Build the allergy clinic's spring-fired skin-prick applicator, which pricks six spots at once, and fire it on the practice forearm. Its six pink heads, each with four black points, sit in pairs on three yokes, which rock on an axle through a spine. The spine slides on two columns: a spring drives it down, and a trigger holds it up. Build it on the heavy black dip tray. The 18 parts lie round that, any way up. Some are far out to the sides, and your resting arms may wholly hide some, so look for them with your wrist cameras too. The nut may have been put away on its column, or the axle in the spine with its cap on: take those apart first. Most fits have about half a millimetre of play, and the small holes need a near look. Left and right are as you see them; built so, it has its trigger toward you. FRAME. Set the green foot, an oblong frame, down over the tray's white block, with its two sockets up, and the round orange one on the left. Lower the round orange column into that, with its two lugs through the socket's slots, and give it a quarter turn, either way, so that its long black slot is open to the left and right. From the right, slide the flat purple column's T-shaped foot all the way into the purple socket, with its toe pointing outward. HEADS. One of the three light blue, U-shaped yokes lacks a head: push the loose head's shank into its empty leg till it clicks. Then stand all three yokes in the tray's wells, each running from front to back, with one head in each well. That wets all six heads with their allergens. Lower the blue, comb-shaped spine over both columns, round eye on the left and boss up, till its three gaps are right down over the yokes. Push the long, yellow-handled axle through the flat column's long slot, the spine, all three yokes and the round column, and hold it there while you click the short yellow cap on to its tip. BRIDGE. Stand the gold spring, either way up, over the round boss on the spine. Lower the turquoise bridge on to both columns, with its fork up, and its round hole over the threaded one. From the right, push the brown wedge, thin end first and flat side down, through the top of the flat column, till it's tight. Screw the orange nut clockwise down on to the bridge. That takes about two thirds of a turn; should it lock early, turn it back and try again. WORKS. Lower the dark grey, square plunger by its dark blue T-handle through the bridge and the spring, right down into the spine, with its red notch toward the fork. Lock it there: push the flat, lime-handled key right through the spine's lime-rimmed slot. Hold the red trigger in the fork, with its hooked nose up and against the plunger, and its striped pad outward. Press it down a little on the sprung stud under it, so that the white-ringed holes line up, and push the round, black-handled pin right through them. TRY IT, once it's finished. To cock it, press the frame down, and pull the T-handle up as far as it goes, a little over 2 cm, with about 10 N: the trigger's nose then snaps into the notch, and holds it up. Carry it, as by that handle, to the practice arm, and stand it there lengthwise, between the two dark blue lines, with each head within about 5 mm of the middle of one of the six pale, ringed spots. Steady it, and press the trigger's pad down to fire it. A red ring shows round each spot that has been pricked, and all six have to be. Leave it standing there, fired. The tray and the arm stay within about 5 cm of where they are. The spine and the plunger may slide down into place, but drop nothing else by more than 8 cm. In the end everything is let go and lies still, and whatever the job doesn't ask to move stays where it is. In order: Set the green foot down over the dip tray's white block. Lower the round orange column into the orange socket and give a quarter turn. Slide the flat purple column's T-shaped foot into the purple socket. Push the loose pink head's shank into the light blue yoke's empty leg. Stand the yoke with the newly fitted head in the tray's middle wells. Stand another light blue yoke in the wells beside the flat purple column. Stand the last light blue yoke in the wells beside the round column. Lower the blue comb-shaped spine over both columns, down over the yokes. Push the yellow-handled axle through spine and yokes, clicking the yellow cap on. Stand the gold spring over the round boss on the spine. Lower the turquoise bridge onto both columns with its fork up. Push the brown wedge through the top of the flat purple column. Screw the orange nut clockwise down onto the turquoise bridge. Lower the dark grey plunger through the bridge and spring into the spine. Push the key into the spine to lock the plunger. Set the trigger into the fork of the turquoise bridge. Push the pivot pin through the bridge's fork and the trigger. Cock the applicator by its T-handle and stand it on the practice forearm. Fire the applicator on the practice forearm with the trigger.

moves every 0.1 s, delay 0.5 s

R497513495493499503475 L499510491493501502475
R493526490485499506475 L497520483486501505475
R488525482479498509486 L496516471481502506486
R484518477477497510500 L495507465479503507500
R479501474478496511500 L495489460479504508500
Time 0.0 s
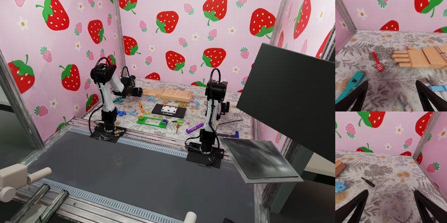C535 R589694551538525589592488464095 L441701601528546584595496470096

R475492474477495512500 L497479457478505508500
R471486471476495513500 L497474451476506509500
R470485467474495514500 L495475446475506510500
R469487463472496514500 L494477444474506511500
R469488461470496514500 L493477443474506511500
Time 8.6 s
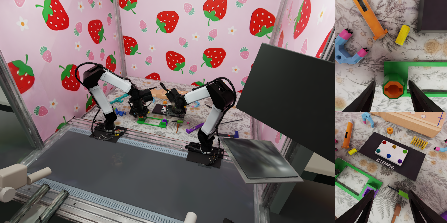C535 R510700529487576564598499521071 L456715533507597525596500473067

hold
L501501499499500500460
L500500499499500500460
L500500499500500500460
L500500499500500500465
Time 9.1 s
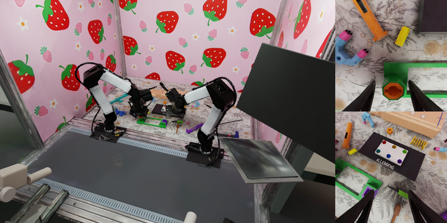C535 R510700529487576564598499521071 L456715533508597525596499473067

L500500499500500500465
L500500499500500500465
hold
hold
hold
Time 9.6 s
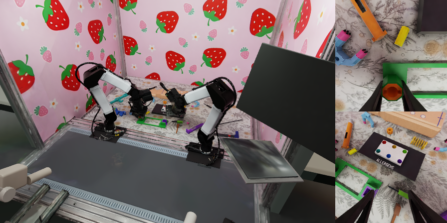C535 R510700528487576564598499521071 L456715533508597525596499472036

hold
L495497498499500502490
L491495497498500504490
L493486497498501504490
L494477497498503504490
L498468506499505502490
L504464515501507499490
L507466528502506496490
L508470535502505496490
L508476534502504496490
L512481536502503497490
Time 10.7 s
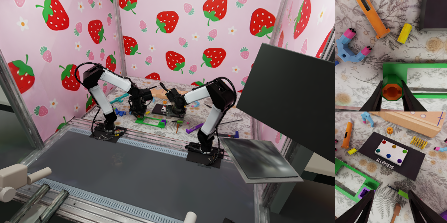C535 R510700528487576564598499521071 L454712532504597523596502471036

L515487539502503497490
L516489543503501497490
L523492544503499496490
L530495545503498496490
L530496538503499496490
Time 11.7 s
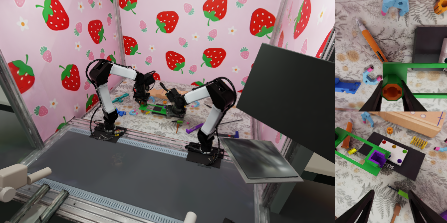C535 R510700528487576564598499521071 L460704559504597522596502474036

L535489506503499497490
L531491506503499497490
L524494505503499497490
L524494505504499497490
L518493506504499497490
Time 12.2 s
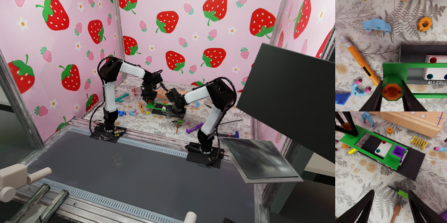C535 R510700528487576564598499521071 L474704563505597522596501472036

L515497506504499497490
L512500508504499497490
L512502508504499497490
L510502508504499497490
L508502507503499497490
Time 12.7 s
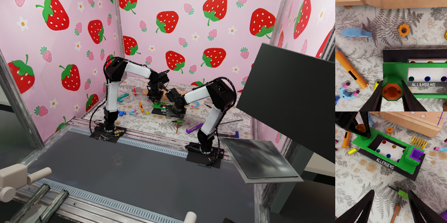C535 R510700528487576564598499521071 L482704563507597522596500471036

L505504505503499498490
L503506504502499499490
L502507504
L504504504
L505501505
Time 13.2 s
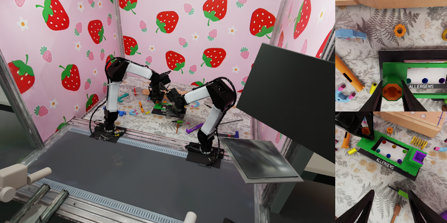C535 R510700528487576564598499521070 L484705563508597523596499471036

L506499506503499499490
L506499506503499499490
L505498506502499499490
L506497506503499498490
L506496505503499498490
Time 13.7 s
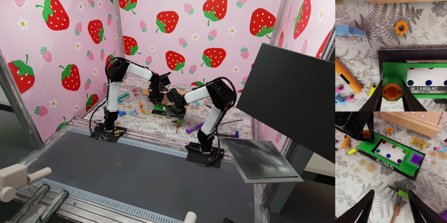C535 R510700528487576564598499521070 L483707562507597523596500471036

L506496505502499498490
L504496504
L503497503
L501498501
L500500500
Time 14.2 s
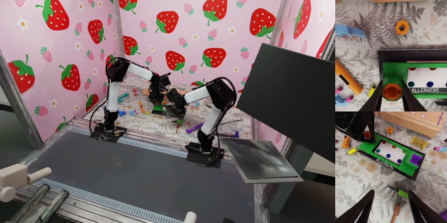C535 R510700528487576564598499521070 L484708563507597523596500471036

hold
hold
L499500501
L498500502500499500490
L499501502
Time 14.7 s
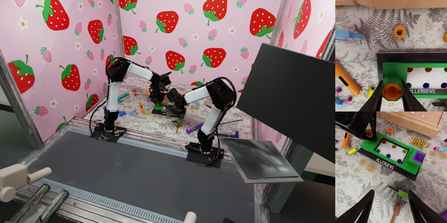C535 R510700528487576564598499521070 L485707564508597525596499471036

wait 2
L499502501
L499502501
L499502500
L498503500
L498503500
L498503500
L498503499
L497503499
L498503499
L498503499
L498503499
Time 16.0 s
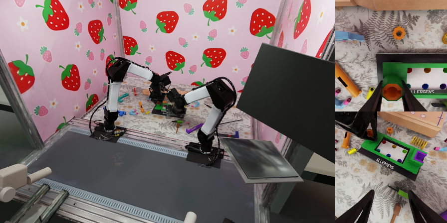C535 R510700528487576564598499521070 L485707564509596525596499472036

L499502499
hold
L500501500
hold
hold
L500502500
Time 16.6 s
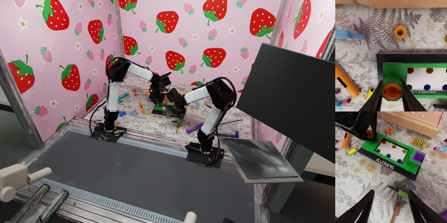C535 R510700528487576564598499521070 L485708564508597525596499472036

hold
hold
hold
L500501500
L500502500
L501504500
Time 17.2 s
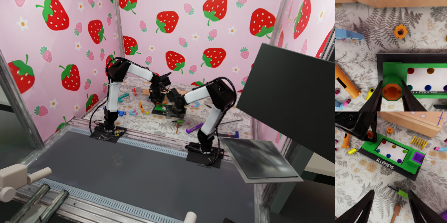C535 R510700528487576564598499521070 L485709564508597525596499472036

L501506500
L501507500
L501506500
L501505500
L501503499
L501503499
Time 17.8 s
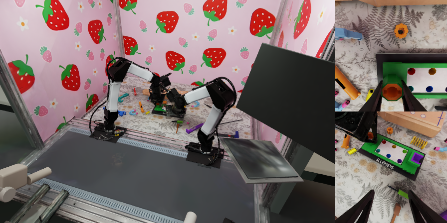C535 R510700528487576564598499521070 L485710564508597525596499472036

L501503499
L501503499
L501503499
L501503499
L501503499
L501503499
L501503499
L500503499
L497500501500500500514
L493496503500500500512
L493496502500500500510
L494495501
L497494499
L498494498
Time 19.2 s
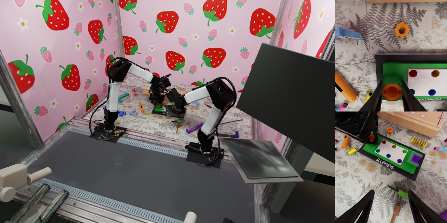C535 R510700528487576564598499521070 L485711564508597525596499472036

L498494498
L498494498
L498494498
L498495498
L498496498
L498499498
L498501498
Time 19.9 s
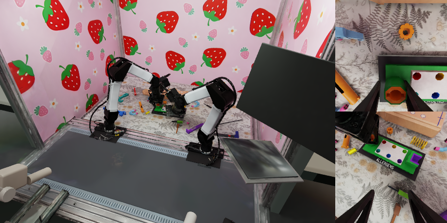C535 R510700528487576564598499521070 L483712565508597525596499473047

L498501499
hold
R496499500500495501500 L497498496499500502500
R492499501500491502500 L495495493498500503500
R491496503501485504500 L493487490498500503500
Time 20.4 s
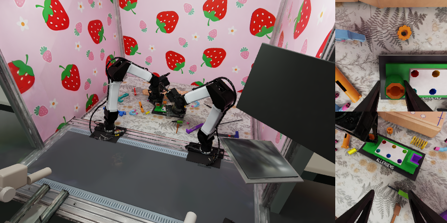C535 R510700528487576564598499521070 L483710565509596525596498472047

R491492506503481506500 L492479487497500503500
R493488508506478507500 L485474490495498505500
R491484509509476508500 L480474493493496506500
R491484509511475508500 L470479501490492507500
R492484509513475508500 L466485506487488507500
R492484508515477507500 L463488509485486506500
R492484508516478506500 L464490510484485506500
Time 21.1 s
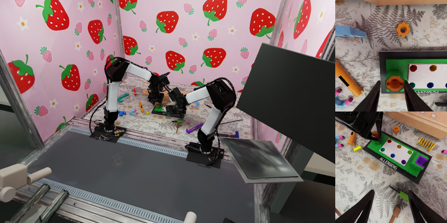C535 R509700529476576560594503534070 L482706562508597523596499471047

R493484507516480505500 L465494510482485505500
R495485508516483505500 L465499511481485505500
R497489505513487504500 L467505512480485504500
R498493504510491503500 L470507513481485504500
R497493503507493502500 L476512514482486502500
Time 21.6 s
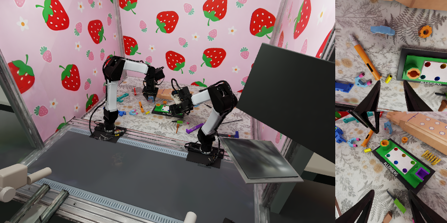C535 R510698532457568560583504555070 L468698567498599511599503487047

R496493502505495502500 L481515515483487501500
R496494502504496502500 L489513508487491501500
R497495501503497501500 L495514507488493500500
R498496501503498501500 L498514506490494500500
R498496501 L499515509491494500500
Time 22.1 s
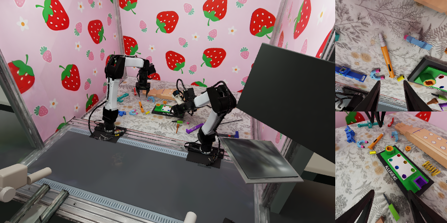C535 R511697534449560561576500564070 L455697576494600493599507508047

R498496501 L497516508491494500500
R499497501 L498514505492495500500
L501512504494496500500
L502511503494497500500
L502511503495497500500
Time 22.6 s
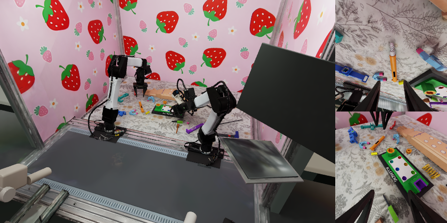C535 R511696534446559561574499567070 L450701582495598481598509519047

L501512504495497501500
L500513503494497501500
L501511502495497501500
L501509500495498501500
L501507498496498501500
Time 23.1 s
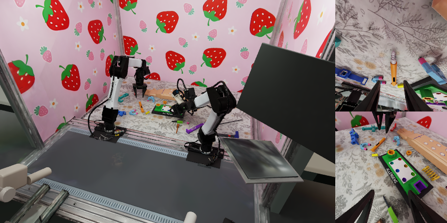C535 R510696534445557561574498567070 L449704585496597477597510523047

L502506498496498500500
L502507498496498500500
L502507498496498500500
L501506498496498501500
L501504498
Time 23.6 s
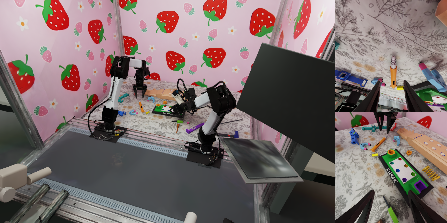C535 R510696534445557561574498567070 L448706587496597475596510524047

hold
hold
hold
hold
L503505503503500499500
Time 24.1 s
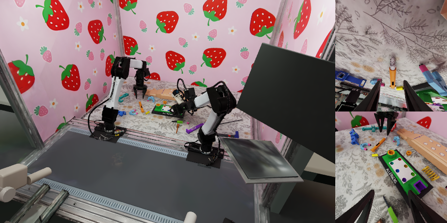C535 R510695534445557561574498567070 L449708587496596472596511525047

L505510506505500498500
L505516504504500498500
L504518501503501498500
L504516499503501498500
L504514499
L504509500503501499500
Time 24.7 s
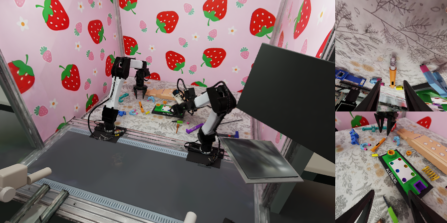C535 R510695534445557561574498567070 L449708587496596471596512526047

L503507501
L502507500502501499500
L501508497
L501508496501501500500
L501506497
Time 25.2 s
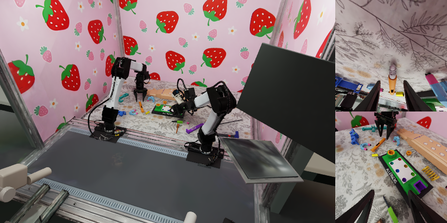C535 R510695534445557561574498567070 L449714585497596471596511527047

L502504499
L503502501
L503502501
L503502500
L503502500
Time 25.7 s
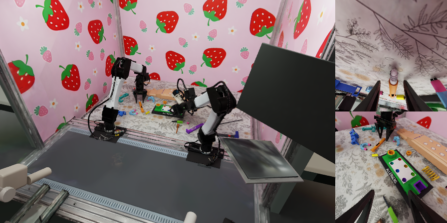C535 R510695534445557561574498567070 L448716584496595470596512527047

L502501500
L501499501
L501499502
L501499502
L501499502
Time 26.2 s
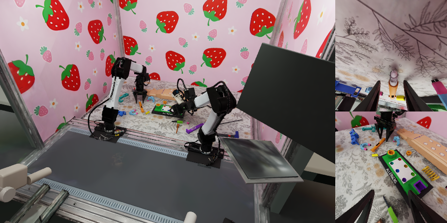C535 R510695534445557561574498567070 L448717584496596471596512527047

L501499502
L501499501
hold
hold
hold
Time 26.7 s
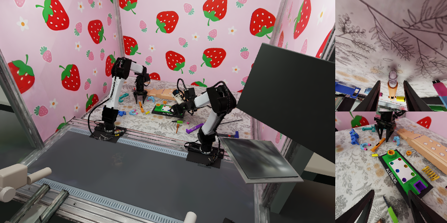C535 R510695534445557561574498567070 L449717584496596471596511526047

hold
L500499500500500500460
L500499500500500500460
L499498499499500500474
L499498499499500500484
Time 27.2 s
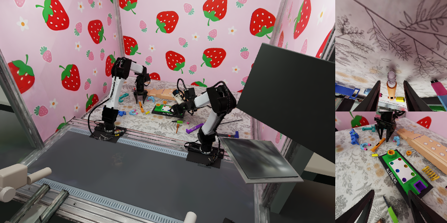C535 R510696534445557561574498567070 L449717584497596472596511526047

L499498499499500500484
L499498499499500500484
L499498499
hold
hold
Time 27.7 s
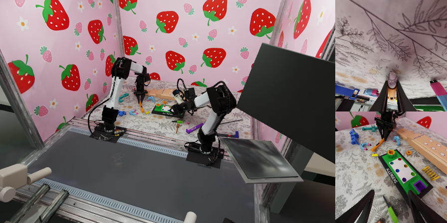C535 R511696534445557561574498567070 L449717584497596473596510526017

hold
hold
hold
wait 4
L499497498499500500490
L498493495498500501490
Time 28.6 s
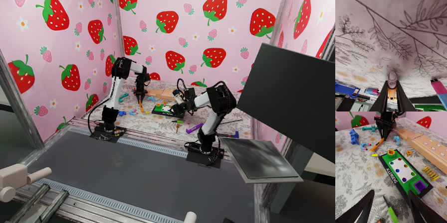C535 R511696534445557561574498567070 L449717584497596472596511526017

L498484495
L499475497500501501490
L503468502505503502490
L506465505509505503490
L513465504513509504490
L516466503516511505490
L517467502519513505490
L518467504521513505490
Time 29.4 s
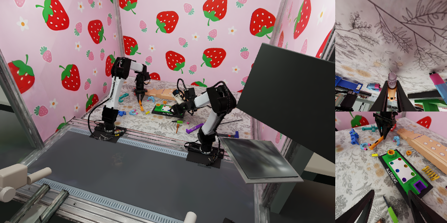C535 R511696534445557561574498567070 L449712584496596471596512526017

L518468506524513504490
L519471508525512504490
L519475509526512503490
L519477509527511502490
L518480509528511502490
